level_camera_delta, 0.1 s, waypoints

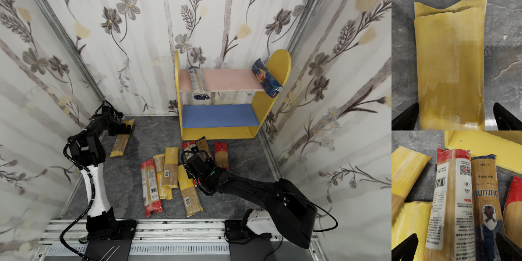R 20 698 337, -15 72 68, 94 -12 33, 94. L -490 768 610, 6 93 36, 100 -7 1, 94. Camera 800, 1 77 64, 100 -1 0

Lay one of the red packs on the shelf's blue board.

R500500500501501501501 L503446486499500500501
